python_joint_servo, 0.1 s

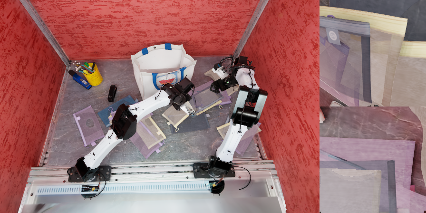R joints -18 121 96 -51 -23 -45, 455 -390 87, 33 28 -90, 50 -86 -9, 91. L joints -54 150 139 -51 2 96, 360 -195 62, 24 -40 -88, -45 76 -47, 3. Camera -115 -40 934, 47 -1 -88, -3 -100 -1
right.servo_j([-0.322, 2.104, 1.670, -0.892, -0.406, -0.778])
right.gripper.move(0.091)
left.servo_j([-0.937, 2.622, 2.429, -0.882, 0.044, 1.671])
left.gripper.move(0.003)

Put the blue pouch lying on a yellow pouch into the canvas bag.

right.servo_j([-0.314, 2.186, 1.613, -0.793, -0.407, -0.759])
left.servo_j([-0.937, 2.703, 2.428, -0.818, 0.056, 1.679])
